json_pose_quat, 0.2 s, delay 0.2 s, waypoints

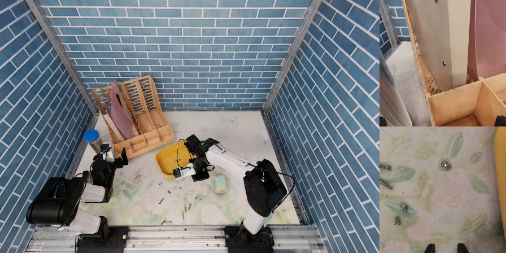R 230 -81 93, -7 21 -98, 96 28 -1, 22. L 361 323 118, 97 12 -20, 12 -99 -3, 93. Camera -122 -51 901, 63 -1 -77, -1 -100 1
{"right": {"position": [0.230, -0.081, 0.093], "rotation": [0.091, -0.595, -0.796, -0.062], "gripper": 0.022}, "left": {"position": [0.361, 0.323, 0.118], "rotation": [0.049, -0.774, -0.039, -0.631], "gripper": 0.093}}

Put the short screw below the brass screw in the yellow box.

{"right": {"position": [0.191, -0.091, 0.055], "rotation": [0.100, -0.583, -0.803, -0.068]}}
